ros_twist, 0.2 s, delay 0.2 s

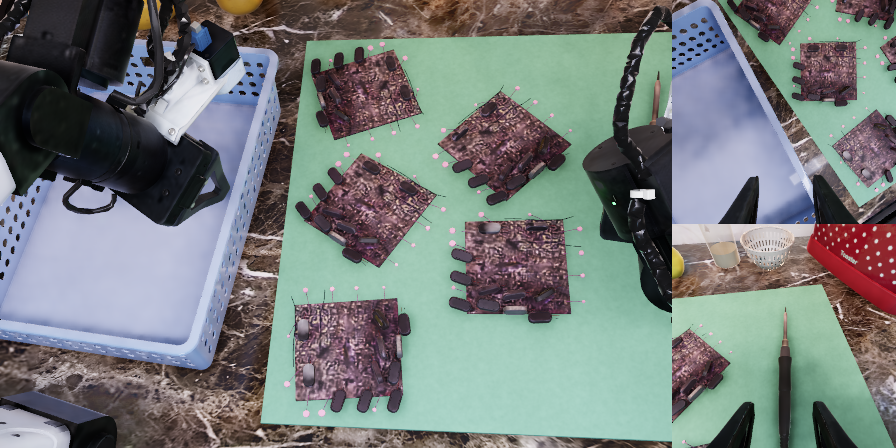R 292 -184 88, 83 -13 -55, -16 -99 0, 41. L 241 215 157, 35 -24 -91, -57 -82 0, 39. Camera -121 -3 736, 48 14 -87, 7 -99 -12

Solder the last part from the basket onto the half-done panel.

finished: true
